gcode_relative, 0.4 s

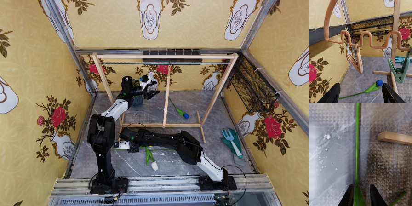R 221 204 38, 22 33 -92, 96 9 26, 25. L 475 33 319, 26 -97 -2, -95 -25 -17, 66. Camera -129 62 894, 64 -2 -77, -2 -100 1

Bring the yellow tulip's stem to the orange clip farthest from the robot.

T1 G91 G1 X0.4 Y-0.2 Z-15.2 A0.0 B0.0 C0.0 S24.5
T2 G91 G1 X0.0 Y0.0 Z0.0 A0.0 B0.0 C0.0 S66.2
